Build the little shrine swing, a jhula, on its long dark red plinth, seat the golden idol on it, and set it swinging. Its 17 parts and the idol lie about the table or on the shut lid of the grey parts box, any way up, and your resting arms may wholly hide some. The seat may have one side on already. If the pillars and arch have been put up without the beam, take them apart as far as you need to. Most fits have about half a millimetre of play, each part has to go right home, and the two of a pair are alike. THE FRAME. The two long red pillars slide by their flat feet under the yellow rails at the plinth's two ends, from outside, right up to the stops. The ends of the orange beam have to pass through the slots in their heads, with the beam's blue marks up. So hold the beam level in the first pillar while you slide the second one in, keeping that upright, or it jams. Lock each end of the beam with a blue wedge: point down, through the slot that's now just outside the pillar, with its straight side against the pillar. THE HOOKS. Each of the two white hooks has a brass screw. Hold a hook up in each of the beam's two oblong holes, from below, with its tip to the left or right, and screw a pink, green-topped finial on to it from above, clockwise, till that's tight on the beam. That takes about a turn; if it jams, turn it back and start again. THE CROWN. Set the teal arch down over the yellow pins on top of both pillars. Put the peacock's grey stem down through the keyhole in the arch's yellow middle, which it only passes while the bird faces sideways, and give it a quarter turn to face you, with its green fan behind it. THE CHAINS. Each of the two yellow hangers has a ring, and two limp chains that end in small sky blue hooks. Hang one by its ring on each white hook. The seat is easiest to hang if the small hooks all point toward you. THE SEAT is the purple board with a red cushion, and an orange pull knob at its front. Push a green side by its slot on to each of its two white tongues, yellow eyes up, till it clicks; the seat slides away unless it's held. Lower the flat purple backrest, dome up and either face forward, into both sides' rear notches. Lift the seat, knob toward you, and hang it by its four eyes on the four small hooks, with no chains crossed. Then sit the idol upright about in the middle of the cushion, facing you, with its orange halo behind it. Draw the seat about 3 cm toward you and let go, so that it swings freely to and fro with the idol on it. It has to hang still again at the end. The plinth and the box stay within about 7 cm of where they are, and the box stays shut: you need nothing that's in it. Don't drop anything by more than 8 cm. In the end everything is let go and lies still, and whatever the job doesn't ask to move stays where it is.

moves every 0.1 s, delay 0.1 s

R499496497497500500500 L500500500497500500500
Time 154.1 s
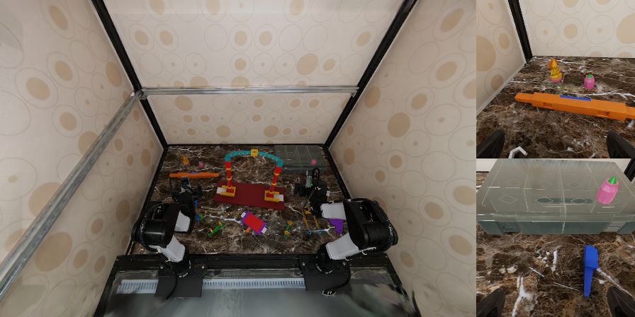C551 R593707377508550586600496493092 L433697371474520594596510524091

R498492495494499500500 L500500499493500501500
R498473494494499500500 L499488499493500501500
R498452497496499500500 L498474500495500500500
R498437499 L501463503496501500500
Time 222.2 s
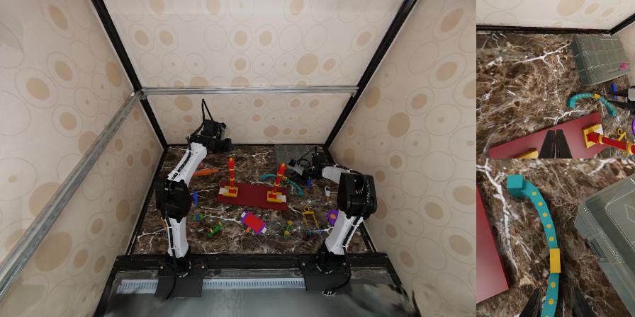C551 R578711389448576538553494585025 L498660403558565550581450470000

L547405496515486477500
L544404491514486475500
L542402487514487473500
L538401481513488471500
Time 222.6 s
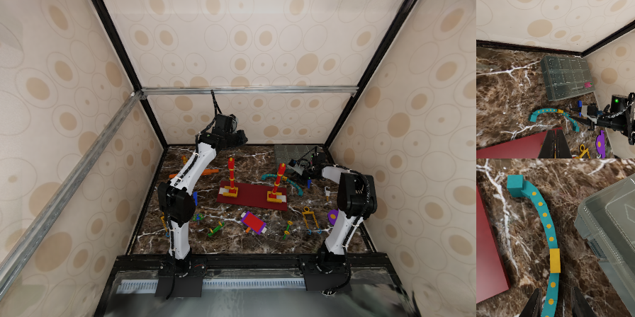C551 R578711389448576538553494585025 L515641398564551558574437474000

L536399477512490469500
L532397473513491469500
L530396469514493469500
L530402463519497475500
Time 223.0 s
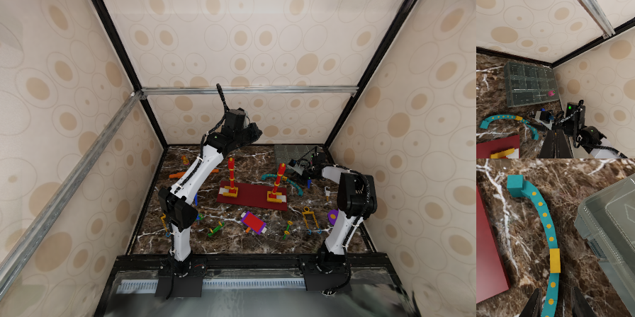C551 R578711389448576538553494585025 L529622389571535561559423476000

L531406458525500480500
L531411454529502485500
L530414450532503487500
L525413448533503488500
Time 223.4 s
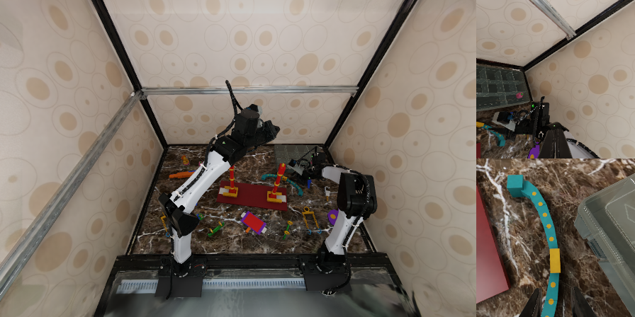C551 R578711389448576538553494585025 L544607374578520559549423460000

L521413445533502487500
L514410442533501486500
L510411440532501484500
L504414439530501484500
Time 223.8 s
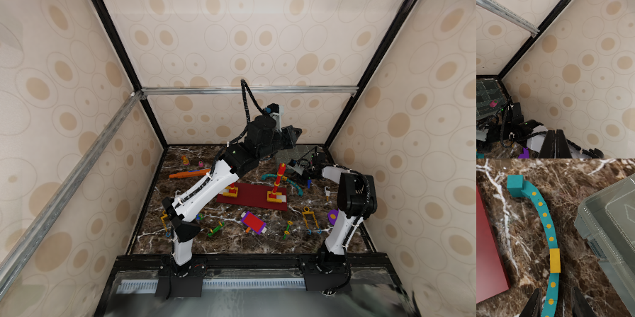C551 R578711389448576538553494585025 L556595356585505553542433439000

L500417438528501483500
L513457455520501491500
L526496472513501499500
L529534495506501509500
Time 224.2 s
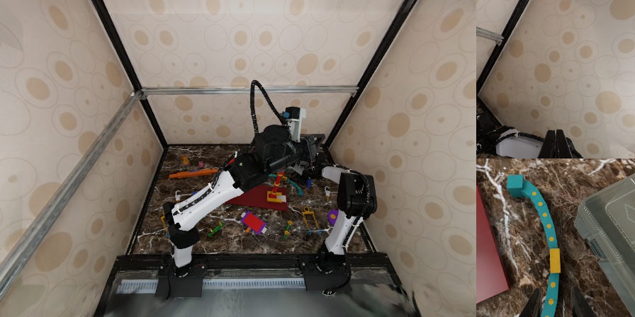C551 R578711389448576538553494585025 L564586338589494544534443425000

L532564509500501516500
L533580514497501520500
L531585512496502520500
L520554509499501512500
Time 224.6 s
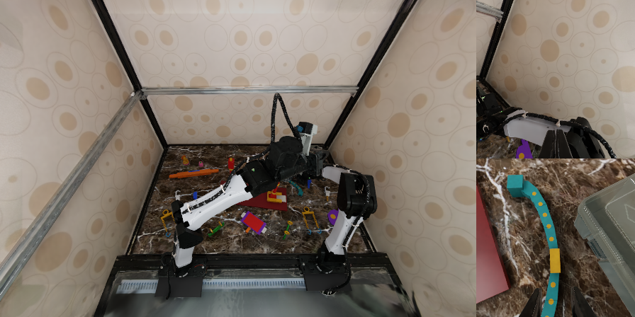C551 R578711389448576538553494585025 L573613339589519541544449426000

L510523506501500504500
L503496505504499498500
L500486505505499495500
L500486505505498495500
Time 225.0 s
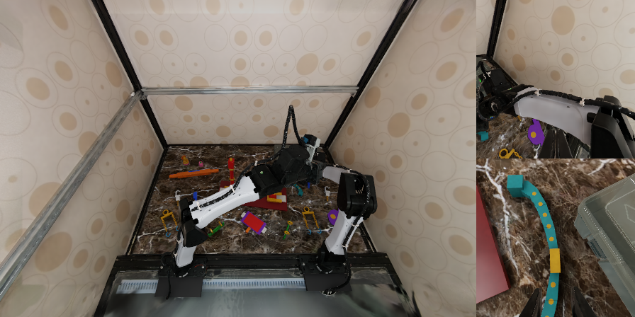C551 R578711389448576538553494585025 L575619339589524539546450426000

L500486506505498495500
L500486505504498494500
L501486504503498494500
L501489503503499495500
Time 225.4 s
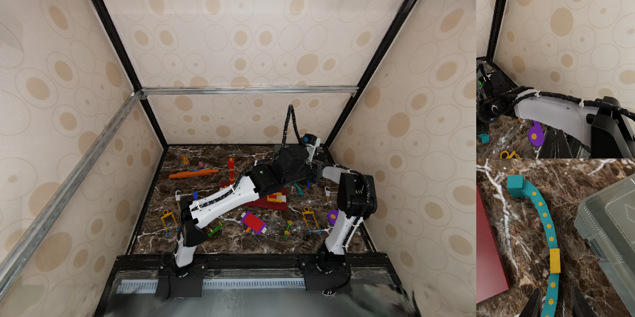C551 R578711389448576538553494585025 L575617340589521539545451425000

L500492502502499497500
L499496502
L499499501
hold
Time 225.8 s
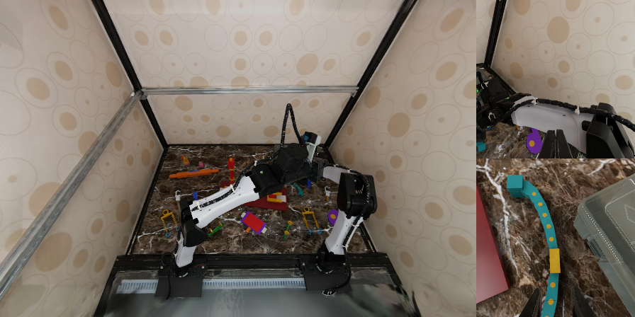C551 R578711389448576538553494585025 L575615341590518540544451425000

hold
hold
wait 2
L504525500497501507500
L509552501495502513500
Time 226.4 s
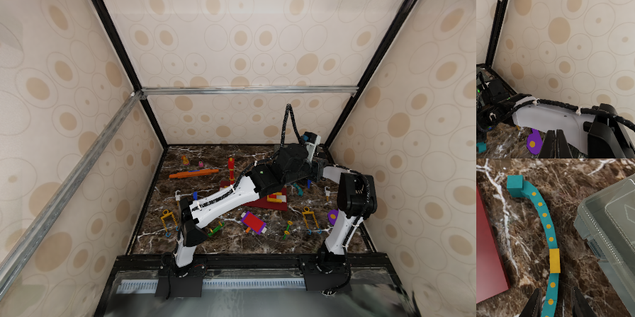C551 R578711389448576538553494585025 L575616341589519541544451425000

L511576501493503519500
L512593501491505524500
L510600499490506525500
L507604497489506526500
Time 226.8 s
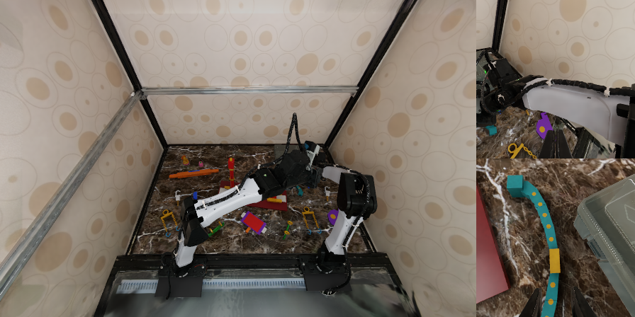C551 R578711389448576538553494585025 L577635342586535538551455427000

L501604492488507527500
L497600489487507526500
L491599487487507526500
L486599485486507526500
